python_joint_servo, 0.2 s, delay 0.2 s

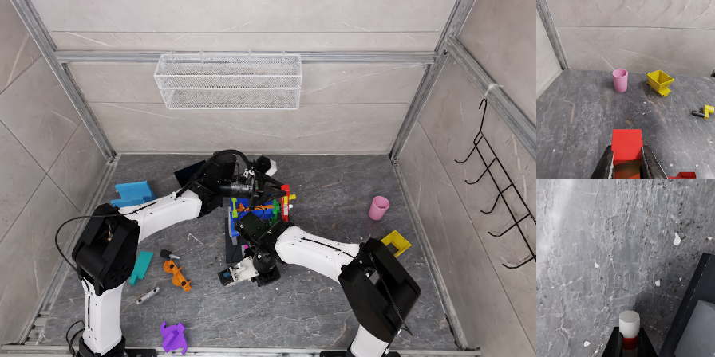R joints 47 98 62 -42 -9 -68, 214 -37 63, 2 27 -96, 90 41 14, 13. L joints -34 117 85 11 47 17, 396 -107 218, 12 -96 -24, -99 -12 -1, 22. Camera -115 -77 873, 65 1 -76, 1 -100 0
right.servo_j([0.815, 1.703, 1.078, -0.728, -0.165, -1.186])
right.gripper.move(0.013)
left.servo_j([-0.590, 2.050, 1.486, 0.188, 0.829, 0.289])
left.gripper.move(0.022)

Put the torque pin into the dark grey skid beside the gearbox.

right.servo_j([0.762, 1.502, 0.894, -0.394, 0.045, -1.142])
right.gripper.move(0.000)
left.gripper.move(0.000)
